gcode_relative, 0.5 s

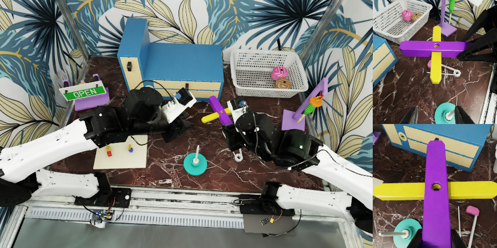R 183 -128 259, 70 36 -61, 46 -89 0, 24. L 172 5 302, 43 -75 -51, -87 -49 0, 37. Camera -173 6 848, 52 0 -86, 4 -100 2

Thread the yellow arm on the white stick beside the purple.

T1 G91 G1 X13.0 Y-13.0 Z3.9 A0.0 B0.0 C-3.5 S0.0
T2 G91 G1 X4.9 Y-11.9 Z-7.0 A-0.9 B0.2 C0.2 S37.1
